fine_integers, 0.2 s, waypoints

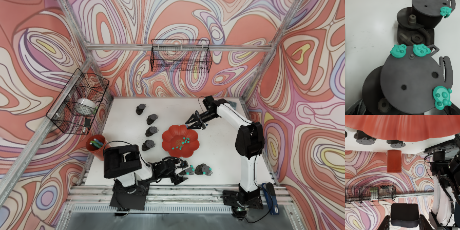R 329 13 193, -34 85 -41, -93 -38 -1, 30. L 117 16 13, 30 -75 -59, -93 -37 0, 85. Camera -143 55 895, 61 7 -79, 10 -99 0
32873,1324,19267,-18442,12359,11904,2968,11673,1600,1320,20096,-13570,10140,8490

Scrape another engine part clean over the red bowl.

32882,1322,19256,-18417,12372,11918,0,11797,1312,1414,20097,-13495,10191,8614
